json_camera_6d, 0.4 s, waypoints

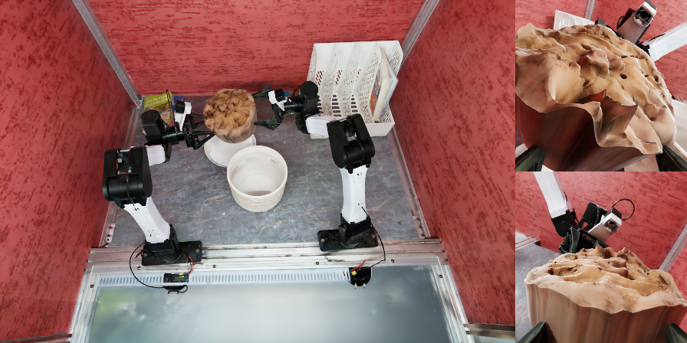R -8 -213 922, -99 13 -8, -14 -98 13, 89. L -172 -158 939, 95 -25 17, 30 67 -68, 86. Camera 957, -1 -46 -89
{"right": {"position": [-0.008, -0.213, 0.922], "rotation": [0.064, -0.145, -0.987, -0.144, -0.980, 0.135], "gripper": 0.089}, "left": {"position": [-0.172, -0.158, 0.939], "rotation": [-0.058, -0.695, -0.717, 0.297, 0.673, -0.677], "gripper": 0.086}}

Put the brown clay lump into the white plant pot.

{"right": {"position": [-0.019, -0.220, 0.868], "rotation": [0.106, -0.062, -0.992, -0.156, -0.987, 0.045], "gripper": 0.089}, "left": {"position": [-0.157, -0.182, 0.885], "rotation": [-0.044, -0.611, -0.791, 0.270, 0.755, -0.598], "gripper": 0.086}}
